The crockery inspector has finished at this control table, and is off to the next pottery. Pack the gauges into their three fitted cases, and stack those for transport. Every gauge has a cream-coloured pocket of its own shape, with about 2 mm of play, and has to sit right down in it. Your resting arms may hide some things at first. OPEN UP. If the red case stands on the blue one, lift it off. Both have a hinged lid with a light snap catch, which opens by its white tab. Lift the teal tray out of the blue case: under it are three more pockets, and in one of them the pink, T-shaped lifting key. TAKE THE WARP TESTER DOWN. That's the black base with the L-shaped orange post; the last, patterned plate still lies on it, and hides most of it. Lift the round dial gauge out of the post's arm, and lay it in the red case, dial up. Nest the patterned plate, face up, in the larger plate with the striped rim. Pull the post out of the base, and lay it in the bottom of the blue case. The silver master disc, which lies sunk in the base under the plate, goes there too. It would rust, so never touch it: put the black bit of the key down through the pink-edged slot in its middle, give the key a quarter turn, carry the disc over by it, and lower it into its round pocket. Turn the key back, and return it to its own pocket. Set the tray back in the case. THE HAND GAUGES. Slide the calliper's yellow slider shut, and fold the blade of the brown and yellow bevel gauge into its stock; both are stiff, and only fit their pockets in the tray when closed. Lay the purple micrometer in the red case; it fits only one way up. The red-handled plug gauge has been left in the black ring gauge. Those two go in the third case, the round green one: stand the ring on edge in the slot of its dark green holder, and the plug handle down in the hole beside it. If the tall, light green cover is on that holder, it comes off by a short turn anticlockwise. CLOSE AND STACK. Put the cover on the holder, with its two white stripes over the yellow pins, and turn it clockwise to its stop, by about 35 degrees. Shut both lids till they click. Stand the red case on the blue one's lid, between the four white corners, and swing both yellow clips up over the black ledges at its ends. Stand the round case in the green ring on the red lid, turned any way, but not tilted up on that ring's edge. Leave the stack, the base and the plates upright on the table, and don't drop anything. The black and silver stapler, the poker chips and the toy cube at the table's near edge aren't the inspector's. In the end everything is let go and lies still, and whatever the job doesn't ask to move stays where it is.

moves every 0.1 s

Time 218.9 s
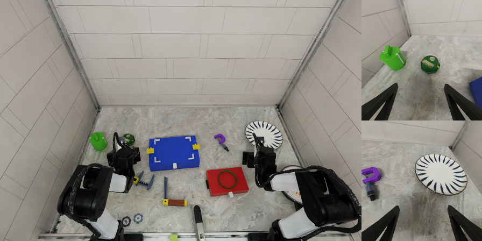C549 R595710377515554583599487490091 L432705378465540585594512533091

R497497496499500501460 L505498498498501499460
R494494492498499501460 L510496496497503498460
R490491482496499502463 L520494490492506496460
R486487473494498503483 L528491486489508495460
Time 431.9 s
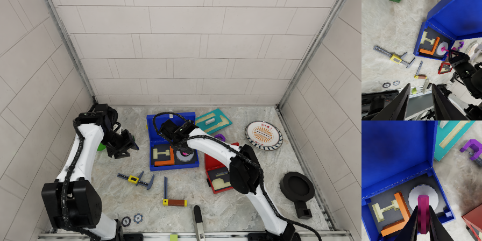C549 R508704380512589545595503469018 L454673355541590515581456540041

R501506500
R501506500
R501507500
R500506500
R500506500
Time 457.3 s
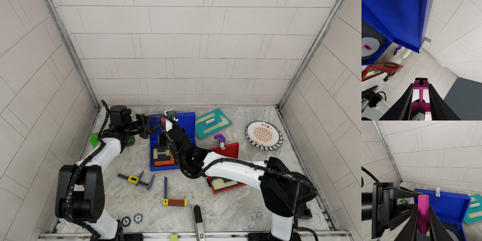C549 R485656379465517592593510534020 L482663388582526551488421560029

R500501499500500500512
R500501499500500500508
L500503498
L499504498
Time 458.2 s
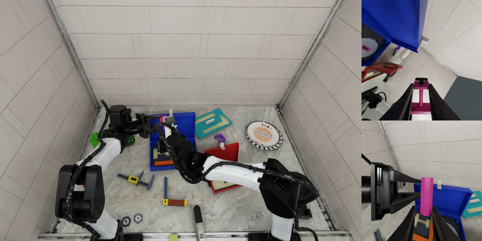C549 R485662375463522590593507536030 L482663388582525551487420559029

R513470486503503506500 L500503498
R513472487503503505500 L500502498
R512476488503503505500
R512480490502503504500
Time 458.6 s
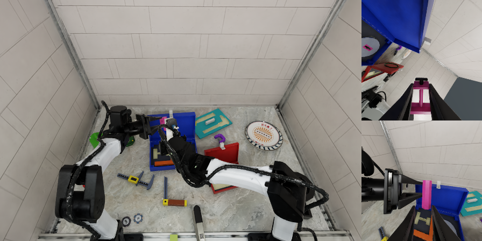C549 R486659371463520591593507537030 L482664387582526551488421560029

R512482491502503504500
R511480491502502505500 L500498500
R511479491502502505500 L501498500
R510479493502503505500 L500498500
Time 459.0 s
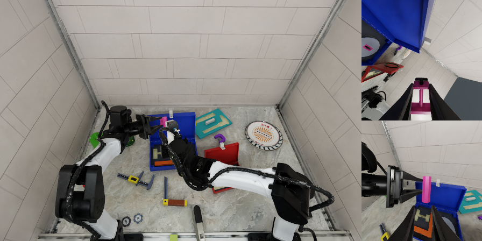C549 R488659368462521590593506537030 L482664387582526551488421560029

R509480496502503505500 L500498500
R509481498502503505500
R509482500502503505500 L501498500
R509482500502503505500
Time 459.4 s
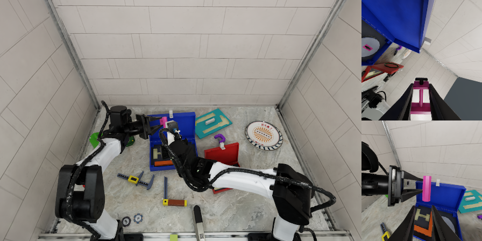C549 R488658367463520590593506537030 L482664387582526551488421560029

R509481500502503505500
R507483500502502505500
R505488500501502503500
R502496501
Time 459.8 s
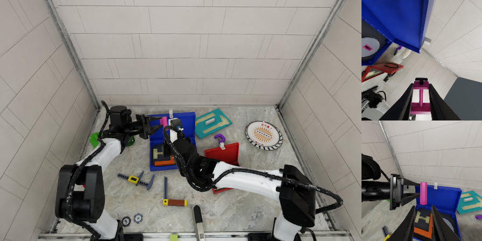C549 R490654367464517591593509535030 L482664387582526551488421560029

hold
R499501501
R498501501
R498501501
R498501501
R498501501
R498501501
R498501501
R498501501
hold
R498501500
R499501501
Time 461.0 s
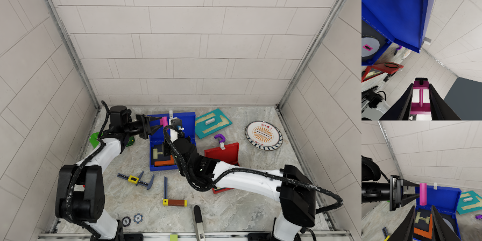C549 R490653367464517592593510535030 L482664387582526551488421560029

R499503500
R499503500
R499503500
R499502500
hold
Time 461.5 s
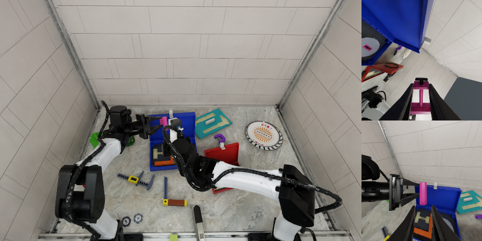C549 R490654367464517592593510535030 L482664387582526551488421560030

hold
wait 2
R513501499501499501500 L500504499505502507500
R526501498 L500508497510503514500
R540504495 L501511497512504518500
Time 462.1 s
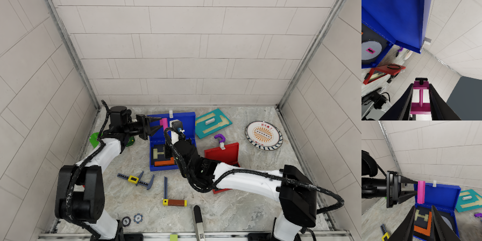C549 R491656367464519591593509535030 L482664387582527551492418557030

R549497493502498503500 L501511497513504519500
R545489492503498505500 L502510498512504517500
R542489491504497505500 L502512498511504518500
R541494490503497504500 L502514499511505518500
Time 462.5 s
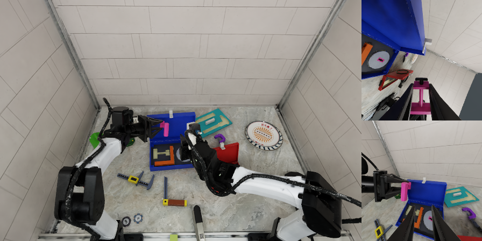C549 R507658365465519592594509534030 L482668386579534551510411545030

R539500490502497502500 L502513500510505517500
R539501491502498502500 L501515500511507519500
R539501491502498502500 L501519499512508521500
R541502491502499501500 L501523499513510524500
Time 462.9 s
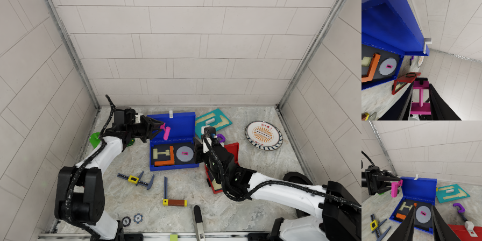C549 R520660363465520592594509534030 L482670385576541550528409532030

R541502492 L501527499513511525500
R527499494503499501500 L501528499512512525500
R514501495 L500530500511512525500
R503502496 L500532500510513525500
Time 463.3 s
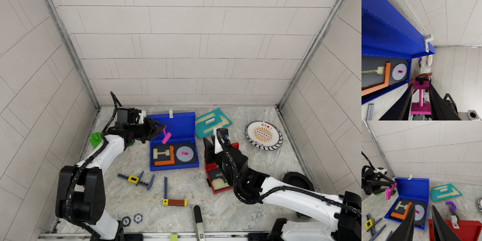C549 R529659362466518592594510532030 L483674385572549549550414513030

R501503496 L500533499509514526500
R502502496 L500533499509515526500
R502501496 L500532499509516525500
R502500497 L499533498508517525500
